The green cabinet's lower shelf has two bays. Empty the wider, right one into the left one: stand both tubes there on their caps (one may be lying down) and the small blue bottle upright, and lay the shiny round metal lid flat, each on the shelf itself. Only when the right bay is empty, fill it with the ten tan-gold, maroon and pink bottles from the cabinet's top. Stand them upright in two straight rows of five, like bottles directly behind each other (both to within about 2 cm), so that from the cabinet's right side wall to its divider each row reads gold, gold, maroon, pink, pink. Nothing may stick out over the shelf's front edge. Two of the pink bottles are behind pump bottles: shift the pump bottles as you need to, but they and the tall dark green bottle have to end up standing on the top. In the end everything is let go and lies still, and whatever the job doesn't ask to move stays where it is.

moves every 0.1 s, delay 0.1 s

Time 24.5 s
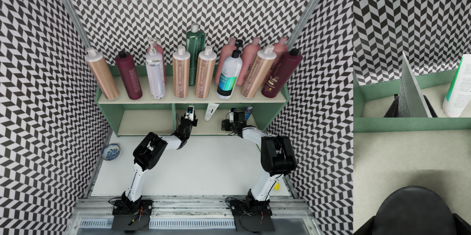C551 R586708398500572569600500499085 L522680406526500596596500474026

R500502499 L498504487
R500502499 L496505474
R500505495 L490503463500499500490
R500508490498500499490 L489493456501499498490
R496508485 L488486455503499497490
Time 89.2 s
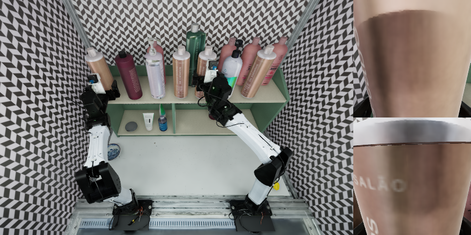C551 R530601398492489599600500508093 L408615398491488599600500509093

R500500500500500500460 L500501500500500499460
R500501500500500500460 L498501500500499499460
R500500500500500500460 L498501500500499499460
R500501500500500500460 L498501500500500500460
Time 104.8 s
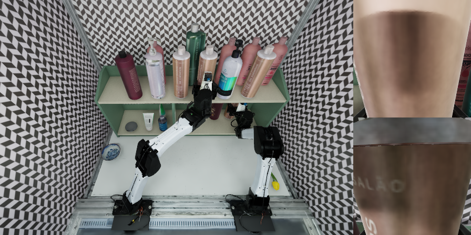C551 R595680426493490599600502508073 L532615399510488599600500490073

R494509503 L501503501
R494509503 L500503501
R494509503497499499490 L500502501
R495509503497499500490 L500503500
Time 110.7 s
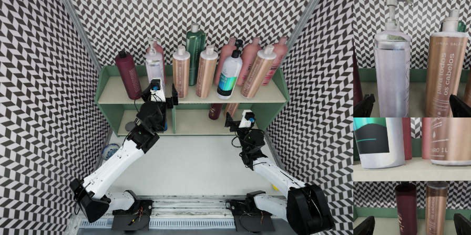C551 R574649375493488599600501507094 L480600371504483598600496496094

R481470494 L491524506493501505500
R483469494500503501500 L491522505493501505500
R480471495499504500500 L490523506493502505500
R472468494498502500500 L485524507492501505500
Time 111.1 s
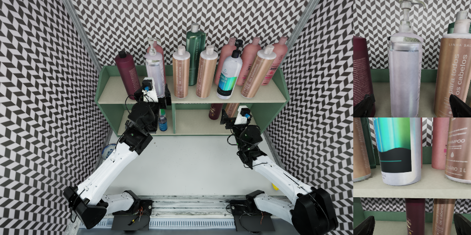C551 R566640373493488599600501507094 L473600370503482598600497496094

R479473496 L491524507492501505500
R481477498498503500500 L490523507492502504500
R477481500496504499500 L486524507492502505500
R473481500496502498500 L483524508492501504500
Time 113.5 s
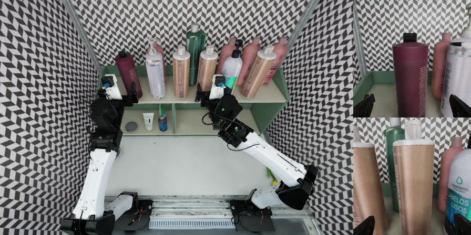C551 R533602375493489599600501507094 L441597372500484599600500500094

R497496503 L499513516496500500500
R496497501 L500513513496500500500
R496496500 L500512513496500500500
R497496500 L500512513496500500500
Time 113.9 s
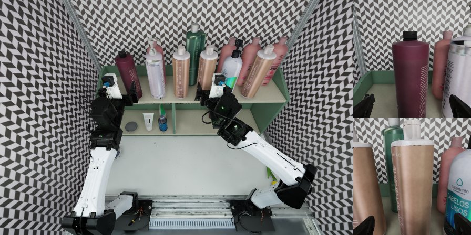C551 R533602376493489599600501507094 L441597372500484599600500500094

R497496500 L500512513496500500500
R497497500 L500512511496500500500
R497498500 L500508507
R498500500 L500503502
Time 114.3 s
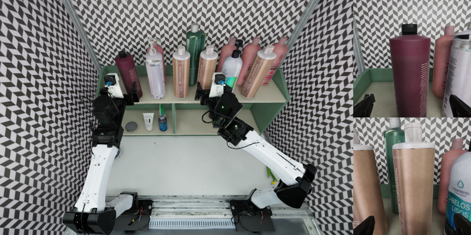C551 R533601376493488599600501507094 L441600375500487599600500500094

hold
hold
hold
hold
R500500514500500499500 L499501515
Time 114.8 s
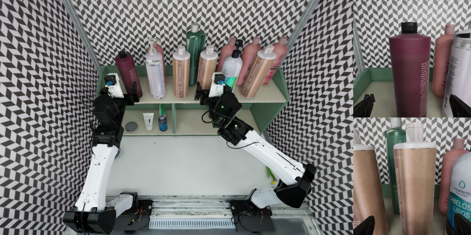C551 R532601376492489599600501508094 L441600375500487599600500500094

R501500529 L498501530
R501500539 L498502540
R500503538 L499502539
R497503528 L500497528
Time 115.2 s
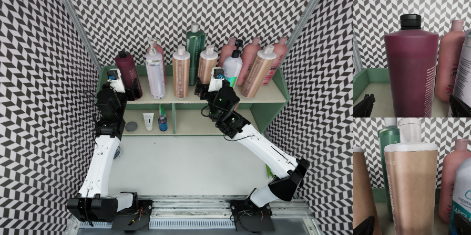C551 R533601387494489599600500506094 L440603387500492600600500500094

R496500521 L500490520504500499500
R497498517 L500487515505500499500
R498497516 L500489514505500500500
R499500514 L500493513504500500500
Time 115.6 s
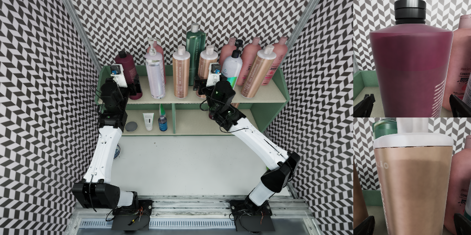C551 R532601393492489599600500508094 L440602393500490600600499500094

R499501512 L500495512
R500502511 L500494510
R500501510 L500494509
R500501510 L500494508
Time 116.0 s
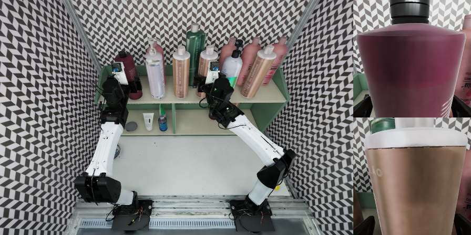C551 R532601397492489599600500508094 L440602397500490600600500500094

R500501510 L501495509
R500501508 L501495506
R501501505 L500496504
R501501503 L500496501
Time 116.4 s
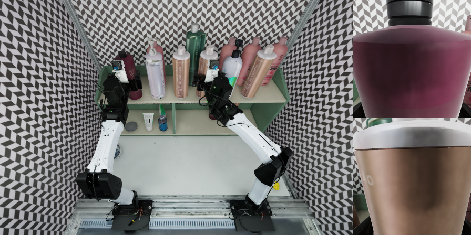C551 R531601399492489599600500508094 L440602399500490599600500500094

R502500502 L500495501
R502500502 L501495501
R502500502 L501495501
R501501502 L501496501
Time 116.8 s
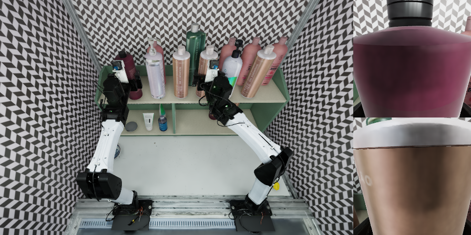C551 R531601399492489599600500508094 L440601399500489599600500500094

L501498501
hold
hold
hold
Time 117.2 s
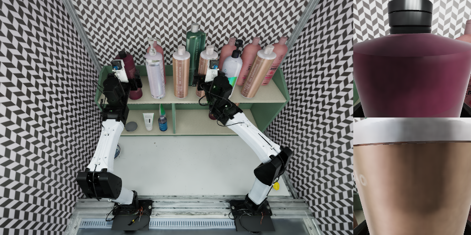C551 R531601400492489599600500508094 L440600399500487599600499500094

hold
R501499500501500500460 L500501500499500500460
R501499500501500500460 L500501500499500500460
R500500499501499500460 L500501500499500500460
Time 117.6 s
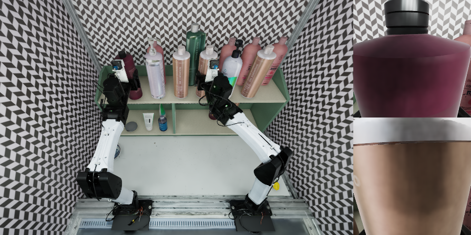C551 R532601400492489599600500508074 L440600399500487599600500500077

R499500499500499500460 L499501500499499500460
R499500499500499500460 L499501500499499500460
R499500499500499500460
R499486499 L500487499
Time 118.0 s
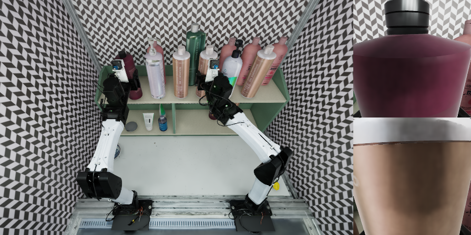C551 R532601400492489599600500508073 L440600399500488599600500500077

R499472499 L500473499
R499472498 L500474497
R502474495503500502490 L499475493504500500490
R505474491506500504490 L499475489507500500490
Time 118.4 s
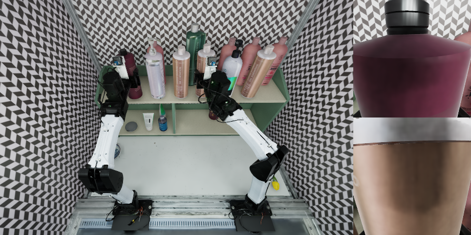C551 R530601402492495599600497508073 L441600402500495600600500500077

R505474490506500504490 L499475488508500500490
R505474490506500504490 L500475488508500500490
R505474490506500504490 L500475488508500500490
R506474491506500504490 L500476489508500500490
R506474491506500504490 L500476489508500500490
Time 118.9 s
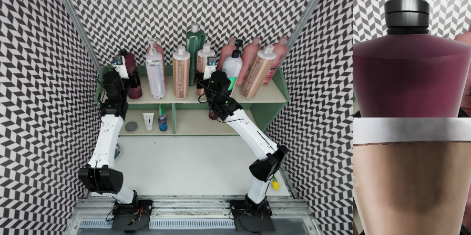C551 R530601402491495600600496509073 L441600402500495600600500500077

R506475492507501505490 L500477489508500500490
R506475492507501505490 L500477489507500500490
R506476493507501505490 L500477490507500500490
R506476493507500505490 L500478490507500500490
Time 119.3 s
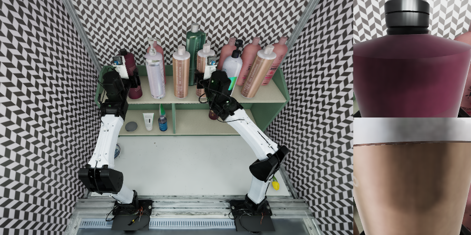C551 R530601401491496600600496509073 L441600402500495600600500500077

R506477494507500505490 L500478490507500500490
R505479494507500505490 L499479491507500500490
R504482494506500504490 L500479492507500500490
R504484495505500503490 L500480493507500500490
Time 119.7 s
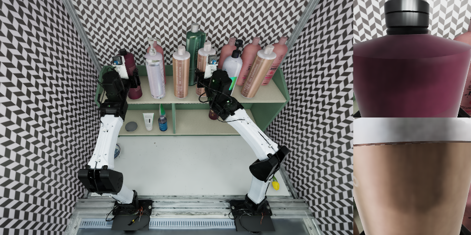C551 R531598401491493599600498509073 L440599401500495600600500500077

R504488495503500502490 L500483495506500500490
R503490495 L500487497505500500490
R503492495 L500491499504500500490
R503492496 L500494500503500500490
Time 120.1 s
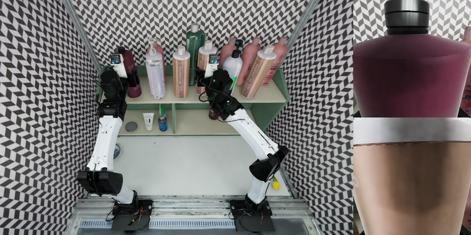C551 R531597401491491599600499509073 L440596400500492600600500500077

R503493497 L500496501
R503493496 L500496501
R502494496 L500496501
R502496497 L500496501
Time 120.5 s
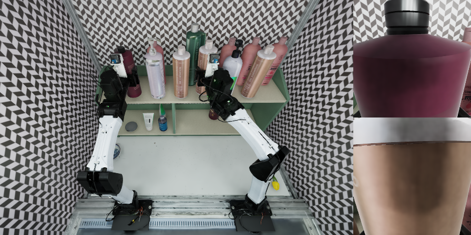C551 R531596400491490599600499509073 L440596399500492600600500500077

R501498499 L500496501
L500496501
R498503502 L500496501
R498504502 L500496501
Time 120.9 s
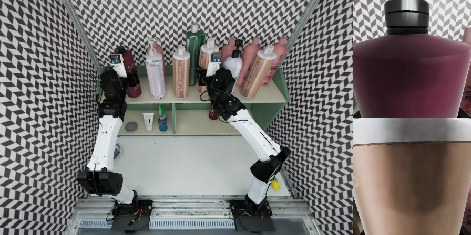C551 R532594399491489599600500509073 L440596399500492600600500500077

R498504502 L500496501
R499504502 L500496501
R499504502 L500496501
R499504502 L500496501
R498504502 L500496500
R497507493 L500500489
R496511485498500499490 L500504478501500500490
R500509474499501499490 L500504464
R502502465 L500498454
R506494460 L500494449502500500490
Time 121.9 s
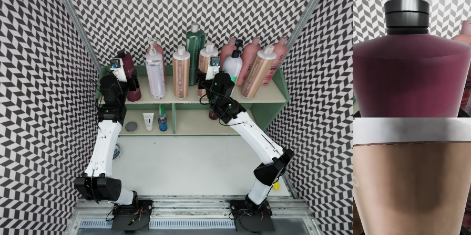C551 R531598395492492599600499508073 L440599394500493600600500500077

R509490459503502502490 L499496449
R511492460503502502490 L503504454
R509498463501502501490 L507515460497499499490
R508508466 L518528474496500499490
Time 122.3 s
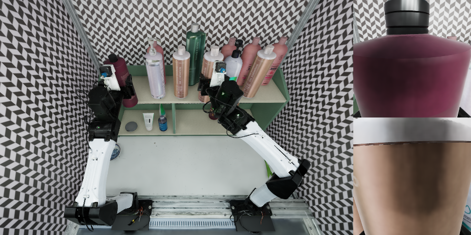C551 R534592379492488599600502508073 L440591373499484599600499501077

R506516470498501498490 L527537486495501500490
R510527478498501497490 L532542500494501500490
R513534485497501496490 L533541510495500501490
R516539495497501496490 L532536512497499501490
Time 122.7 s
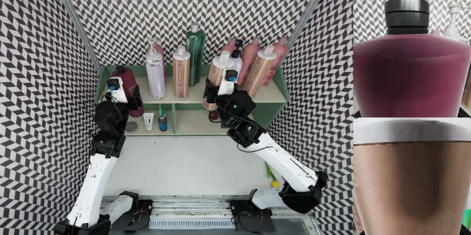C551 R540594368493486599600504508073 L452601367505489599600498495077

R517540502497501495490 L531530509500499501490
R518540507497500496490 L530526509501499500490
R517540509497500496490 L530525509502499500490
R515539507498498496490 L530526510501499500490
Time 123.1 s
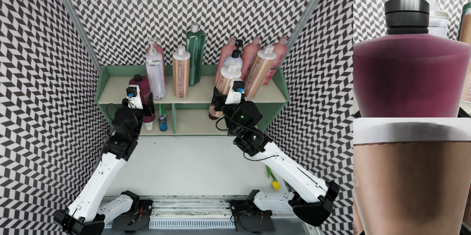C551 R548602367497487599600502503073 L462609368507491599600499493077

R513538506498497497490 L532531513499500501490
R513538506498496498490 L535534513
R514537506498497498490 L538537511498501502490
R514536507498497499490 L540537509498502503490
